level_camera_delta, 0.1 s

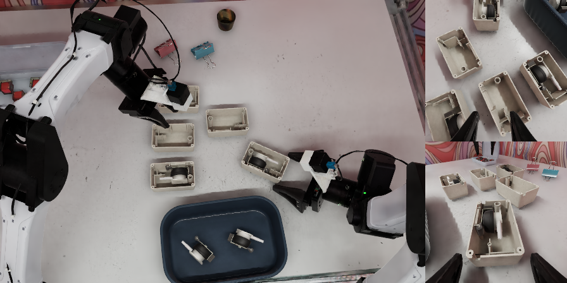R 179 852 276, -86 29 43, 46 4 89, 77. L -74 779 373, 55 79 -27, -42 -1 -91, 34. Camera 878, 2 93 38, 100 -2 0

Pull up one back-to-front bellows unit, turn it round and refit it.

R497491501506496505501 L500500500500500500499
